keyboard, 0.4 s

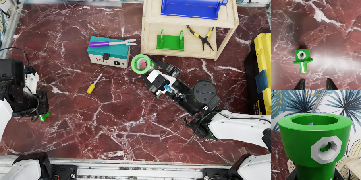R 35 592 341, -75 -12 65, 61 -50 61, 40. L -300 724 259, 4 97 23, 99 -7 12, 32. Camera 822, 1 91 41, 100 -1 0

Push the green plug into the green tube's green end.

R> x40 L> a4 f5 s10 k1 q2 j1
